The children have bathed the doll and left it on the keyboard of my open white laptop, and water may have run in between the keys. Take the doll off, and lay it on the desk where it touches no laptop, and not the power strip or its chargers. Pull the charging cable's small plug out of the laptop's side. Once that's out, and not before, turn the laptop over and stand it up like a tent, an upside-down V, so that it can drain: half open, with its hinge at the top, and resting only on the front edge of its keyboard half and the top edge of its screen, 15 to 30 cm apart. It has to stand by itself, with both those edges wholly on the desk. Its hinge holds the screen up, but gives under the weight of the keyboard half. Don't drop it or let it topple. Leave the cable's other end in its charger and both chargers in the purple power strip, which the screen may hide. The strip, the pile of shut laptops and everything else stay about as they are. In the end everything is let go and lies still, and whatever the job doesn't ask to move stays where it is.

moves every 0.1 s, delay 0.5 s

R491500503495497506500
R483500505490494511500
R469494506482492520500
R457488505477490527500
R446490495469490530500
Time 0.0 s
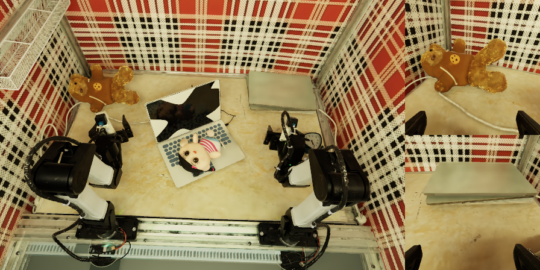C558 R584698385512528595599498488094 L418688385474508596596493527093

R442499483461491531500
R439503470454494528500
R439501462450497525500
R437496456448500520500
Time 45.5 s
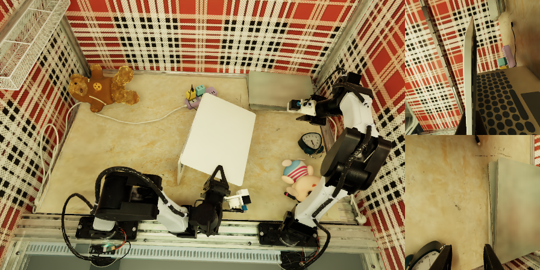C558 R595681388463583541508458591033 L518678333520499598473596507005

L495503504
L495503504
L495502503
L495502503499497498496
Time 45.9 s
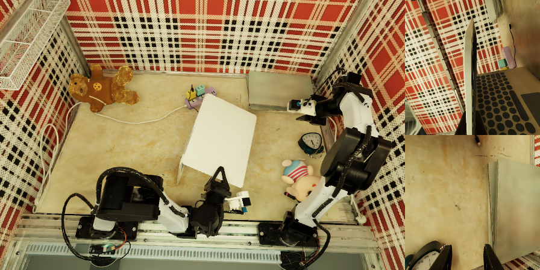C558 R595681388463583541508458591033 L519680333522499598471595508005

L495502503499497498496
L495502504499497498496
L495502503499497498496
L495501503499497498514
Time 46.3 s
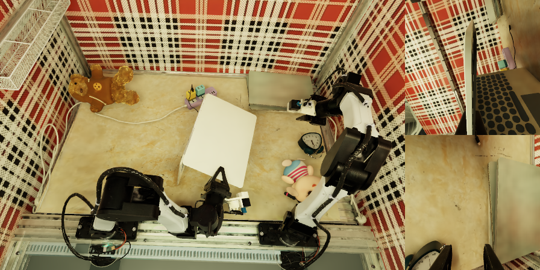C558 R595681388463583541508458591033 L519680333523499597470595508005

L495501503499497498505
L495501503500497499500
L499498496
L500494494
L500494494
L499494496
L498494497498505499500
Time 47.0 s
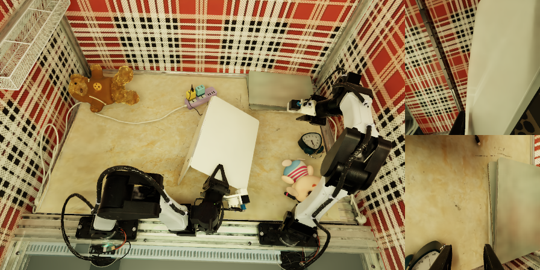C558 R595681388463583541508458591033 L518682335521499598470595507010

L498494497497511499500
L497494497495518500500
L501494498494523500500
L506495499493528501500
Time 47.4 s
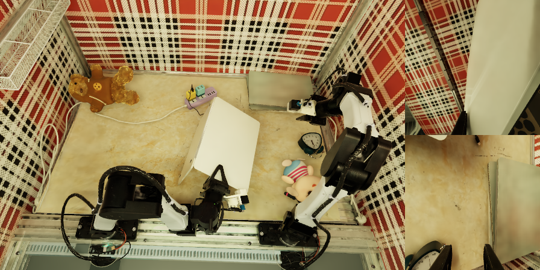C558 R595681388463583541508458591033 L518682335521499598470595507010

L508495499492530500500
L507497498491531501500
L507498497491531502500
L506499495491531502500
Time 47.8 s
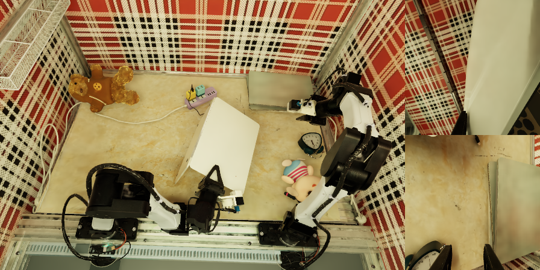C558 R595681388463583541508458591033 L514682335529503596468594507009

L506499494491531502500
L507499492493523501500
L508500492495516500500
L509501492497511500500
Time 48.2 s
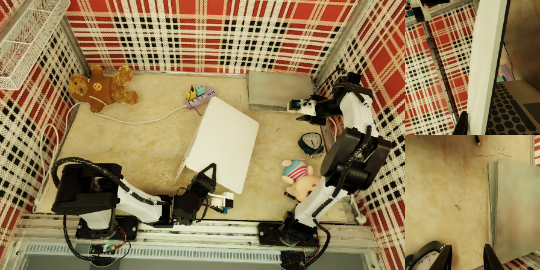C558 R595681388463583541508458591033 L513680336552510585468595508008

L509498494497509498500
L508496496497507496491
L507495496497507496491
L506494497497506496492
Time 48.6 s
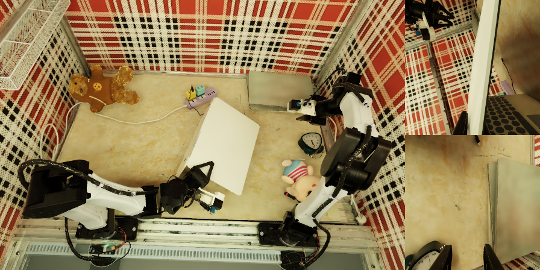C558 R595681388463583541508458591033 L512680336565516575467594509009

L505495497497505496492
L505496497498503496492
L504496496499503497493
L504496497499502497493
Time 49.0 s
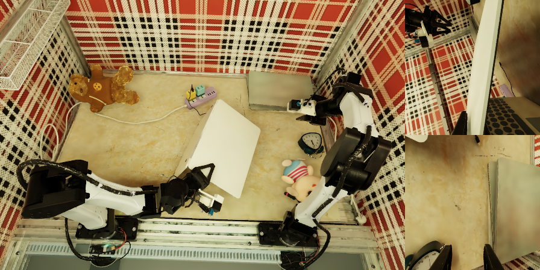C558 R595681388463583541508458591033 L513681335568518571465593510009

L502496498
L501496499
L500496500
L500496500
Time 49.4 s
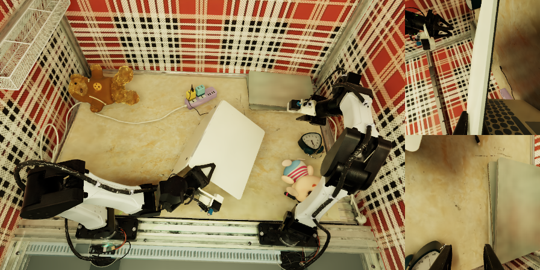C558 R595681388463583541508458591033 L514681335570518569467594509008

L500496500
L500496500
L500496501
L499496502
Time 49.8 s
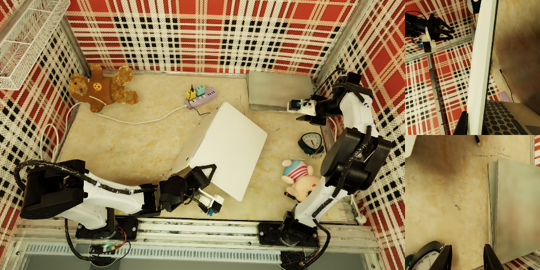C558 R595681388463583541508458591033 L514681335572518567468594508007

L499496502
L500496501
L500497501
L500497501
L500498501
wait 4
L504502500502499504494
L508505500503498507494
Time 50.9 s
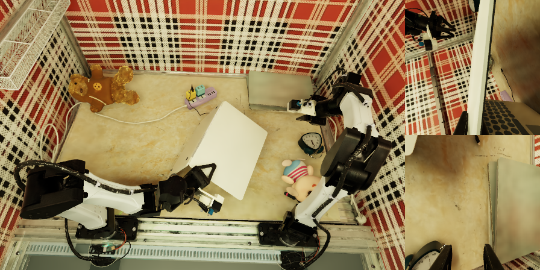C558 R595681388463583541508458591033 L514680335571517568469595508007

L514509500506497513494
L519514500508496518494
L519521500509496522495
L517521501511496524495
L516520503512496525495
L514519506512494525495
L514520508511493526496
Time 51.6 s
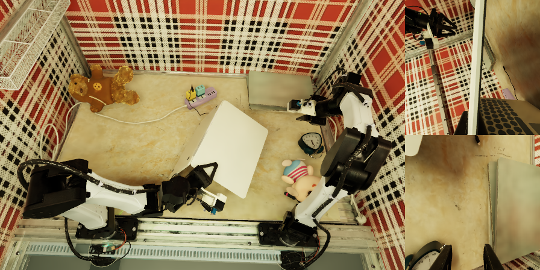C558 R595681388463583541508458591033 L517680335568518571465593511006

L512521509511492525496
L506517509510492522496
L502514510510492520496
L499511511510491519496
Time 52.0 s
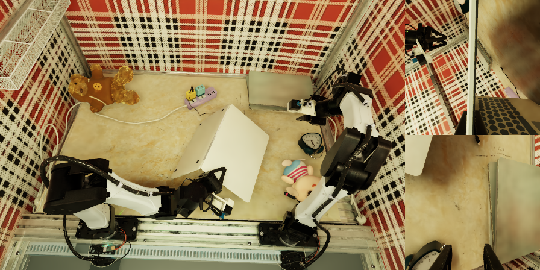C558 R595681388463583541508458591033 L524685334564523573449585517005

L499510512510491518496
L497509512510491518496
L495507512510491517496
L494508511510492518496
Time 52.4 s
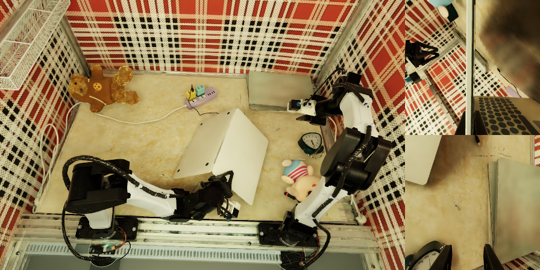C558 R595681388463583541508458591033 L529691334559529575439577519005

L494510511510492520496
L494511510510493521496
L492512509510493521496
L489511508509494520496
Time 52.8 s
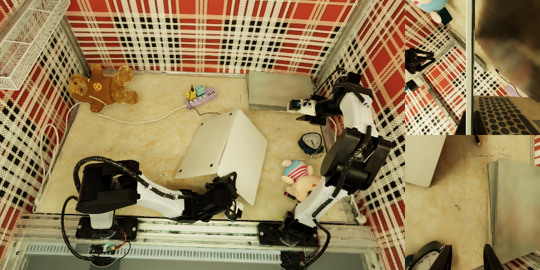C558 R595681388463583541508458591033 L533693334555531578434573518005

L486511507509495520496
L485511507509496520496
L485511507509496520496
L485512507509496520496
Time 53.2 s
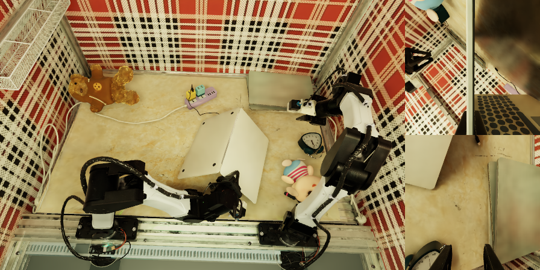C558 R595681388463583541508458591033 L535693335552531580432571517005

L486511506508496520496
L486511506508496518496
L487511505506497517496
L488511503505498514496
L491510501503500511496
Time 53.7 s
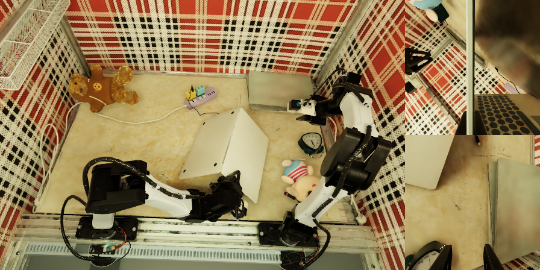C558 R595681388463583541508458591033 L535693336551531580431571517005

L494510500501501509496
L495510500500501507496
L496510499499501505496
L497510499499501505496
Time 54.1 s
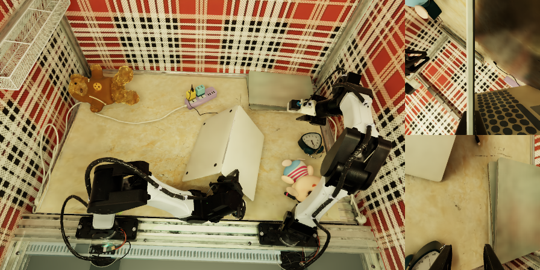C558 R595681388463583541508458591033 L534693337546530584426565518005

L497509499499501504496
L497509499499501504496
L497509499499501504496
L497509499499501504496
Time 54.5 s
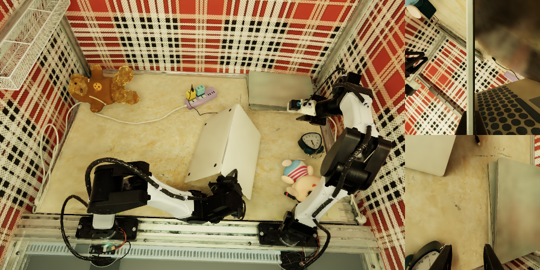C558 R595681388463583541508458591033 L533693337544529585423561519005

L498508499499501503496
L498508499499501503496
L498507499499501503496
L498507499499501503496
L498507499499501503496
L498507499499501503496
L498507499499501503496
L498507499499501503496
L498507499499501503496
L498507499499501503496
L498507499
L498506499
L498506499
L498506499
L498506499
L498506499
L498506499
L498505499
L498505500
L498505500
L498505500
L498505500
L498505500499500502539
L498504500499500502539
L503497501499499496525
L510486501499498487500
L510486501499498486500
L510485501499498486500
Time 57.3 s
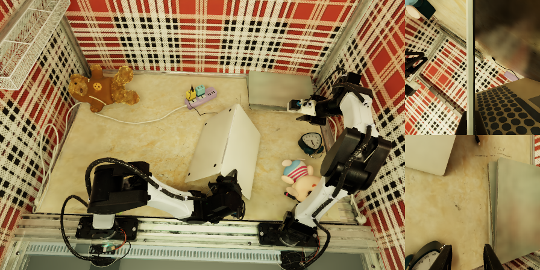C558 R595681388463583541508458591033 L532695337544530585421558520011

L506483493499498486500
L503481485499498486500
L497478473499498486500
L492475464499497485500
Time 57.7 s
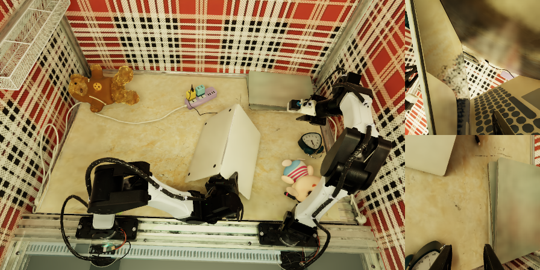C558 R595681388463583541508458591033 L530698337541535584415548522043

L493469462499497484500
L496461467499495481500
L504446474498494477500
L512433478498493474500
L520428482498493471500
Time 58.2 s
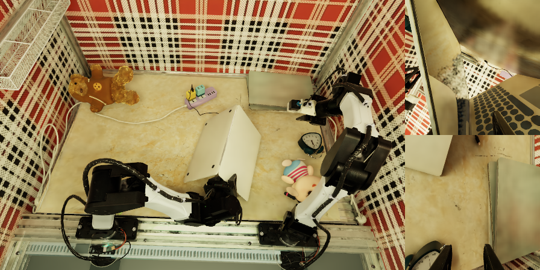C558 R595681388463583541508458591033 L527699331541537583413544524044

L525423485498493467500
L528427490498493462500
L529433493498493460500
L529439495498493459500
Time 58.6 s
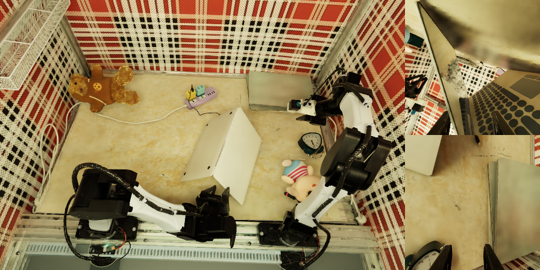C558 R595681388463583541508458591033 L520699322538541583409532526043

L532440494497494458500
L534440494497494457500
L535439494497494456500
L534443495497495458500
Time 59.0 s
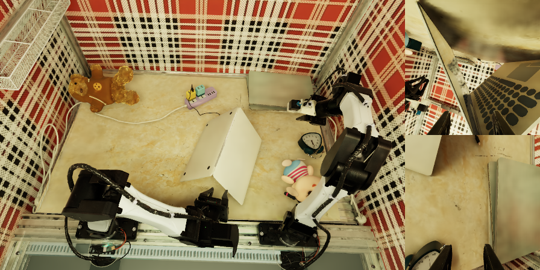C558 R595681388463583541508458591033 L519694320534543584406524526043

L528456496497496464500
L522473498497497473500
L518485498497498480500
L516490498497499484500
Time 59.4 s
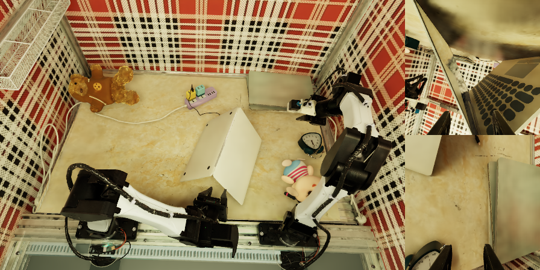C558 R595681388463583541508458591033 L520690319535541584408529524043

L515491497497500486500
L513494498498501489500
L511495498498501492500
L508497498499501494500
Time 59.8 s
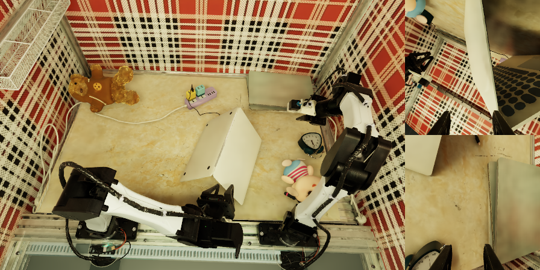C558 R595681388463583541508458591033 L523682319539534585414547521043

L506500499499501497500
L504501499
L502502499
L501503499
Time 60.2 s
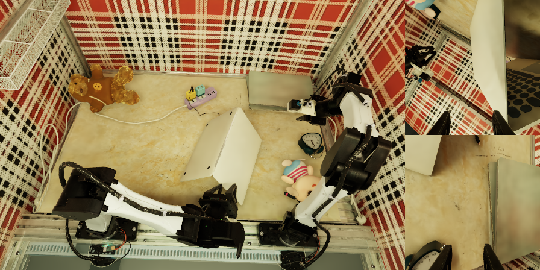C558 R595681388463583541508458591033 L525680318542532585419555519043

L500504499
L500504499
L500503499
L500503499
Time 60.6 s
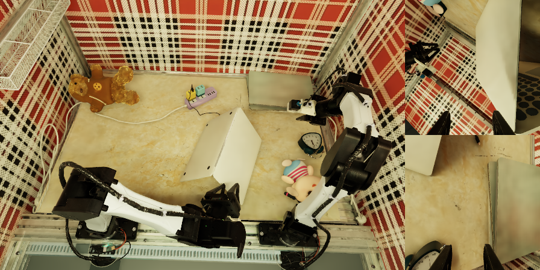C558 R595681388463583541508458591033 L526679318543531585421559519043

hold
hold
hold
hold
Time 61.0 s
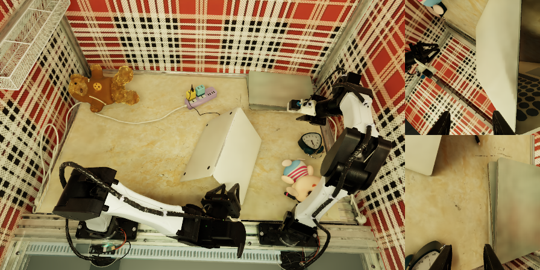C558 R595681388463583541508458591033 L527679318543531585421558519043

hold
hold
hold
hold
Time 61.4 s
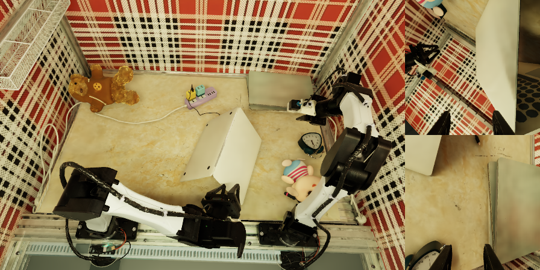C558 R595681388463583541508458591033 L527679318543532584421558519043

hold
hold
hold
hold
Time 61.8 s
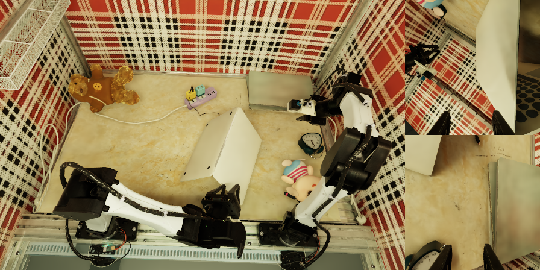C558 R595681388463583541508458591033 L527679318543532584421558519043

hold
hold
hold
hold
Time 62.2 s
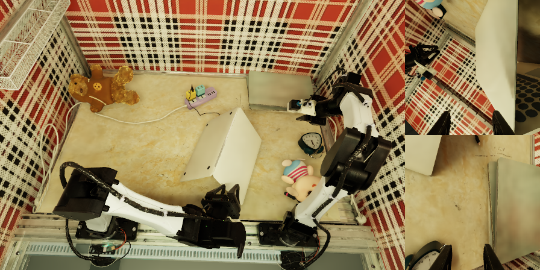C558 R595681388463583541508458591033 L527679318543532584420557519043

done
